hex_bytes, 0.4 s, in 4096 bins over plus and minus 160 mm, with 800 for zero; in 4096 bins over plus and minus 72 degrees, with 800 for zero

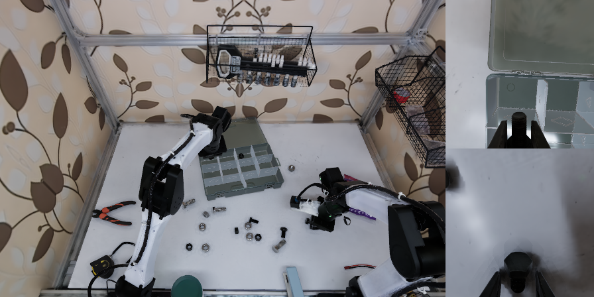R 301 872 383, -18 98 7, 37 0 93, 32. L -58 794 624, -8 95 31, 97 0 25, 23. Camera 889, -1 77 63, 100 1 0

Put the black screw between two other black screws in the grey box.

8038148007FC80080AA4B7F08109B47F87F6812FFF
